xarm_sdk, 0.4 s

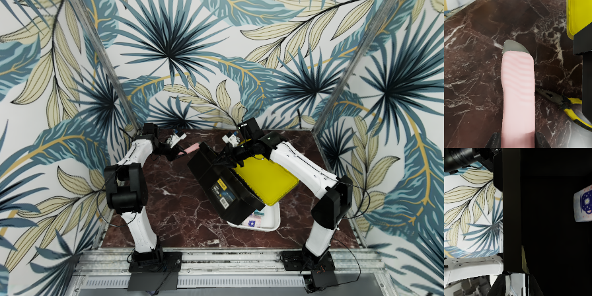R 304 60 270, -4 82 -58, 7 -57 -82, 16. L 453 237 147, 35 -66 -66, -82 -56 13, 27. Camera -109 59 880, 63 -2 -78, -1 -100 2
right.set_servo_cartesian([303.8, 60.3, 270.4, -125.3, -1.6, 4.1])
right.set_gripper_position(153)
left.set_servo_cartesian([453.2, 236.5, 147.3, 169.2, -47.7, -47.7])
left.set_gripper_position(259)

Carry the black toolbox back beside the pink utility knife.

right.set_servo_cartesian([301.7, 42.4, 259.9, -135.0, -7.4, 16.2])
right.set_gripper_position(0)
left.set_gripper_position(135)
